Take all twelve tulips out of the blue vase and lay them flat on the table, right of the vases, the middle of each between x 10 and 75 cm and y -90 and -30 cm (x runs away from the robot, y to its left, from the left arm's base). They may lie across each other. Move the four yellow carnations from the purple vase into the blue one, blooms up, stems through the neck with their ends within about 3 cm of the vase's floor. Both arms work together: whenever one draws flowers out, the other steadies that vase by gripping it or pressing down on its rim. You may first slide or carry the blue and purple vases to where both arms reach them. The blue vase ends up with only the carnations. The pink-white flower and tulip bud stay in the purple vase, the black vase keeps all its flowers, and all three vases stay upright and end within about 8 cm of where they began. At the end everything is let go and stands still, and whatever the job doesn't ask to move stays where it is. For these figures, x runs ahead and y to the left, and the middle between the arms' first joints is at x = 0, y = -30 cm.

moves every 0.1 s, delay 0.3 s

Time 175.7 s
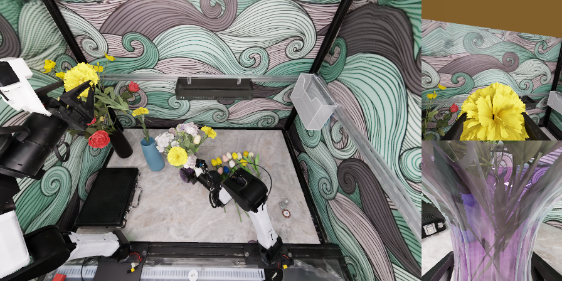C549 R472691375426496567567499574080 L430552335521475595597493477056

L495504500498497505500
L497503499499498505500
L496504501499497505500
L495505502499497505500
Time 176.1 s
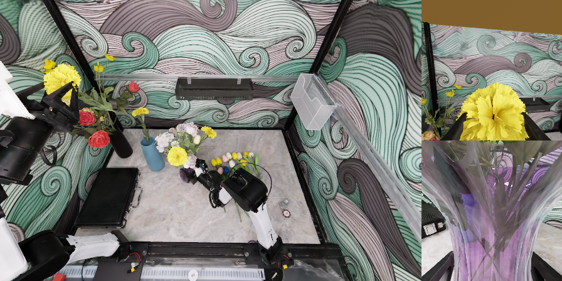C549 R472691375426496567567499574080 L423552333513475596599495486056

L493505501499497504500
L495504500499498504500
L500504501498500504500
L503505503498501504500
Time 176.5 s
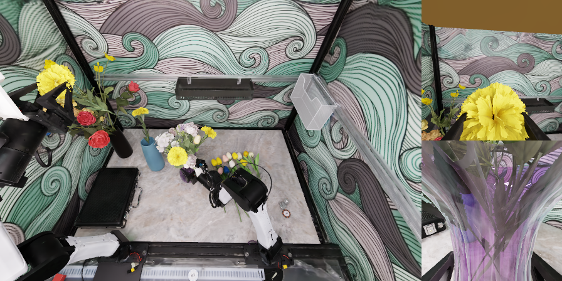C549 R472691375426496567567499574080 L420551331509474596599496489056

L504504503498501503500
L506505505498501503500
L506505505498501503500
L505504505498501503500
